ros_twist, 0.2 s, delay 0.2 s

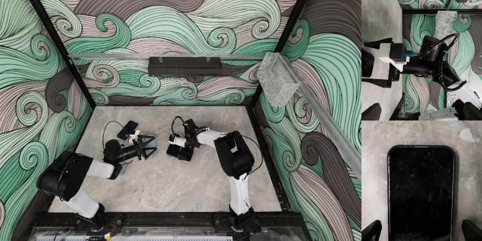R 357 -65 23, 12 38 -92, 95 -31 -1, 92. L 309 80 178, 42 -91 -2, 2 -1 100, 93. Camera -137 -51 883, 65 0 -76, 0 -100 0

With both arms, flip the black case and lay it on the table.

right_twist: {linear: {x: 0.000, y: -0.001, z: 0.002}, angular: {x: 0.00, y: 0.00, z: 0.00}}
right_gripper: {position: 0.093}
left_twist: {linear: {x: 0.000, y: 0.000, z: 0.000}, angular: {x: 0.00, y: 0.00, z: 0.00}}
left_gripper: {position: 0.093}
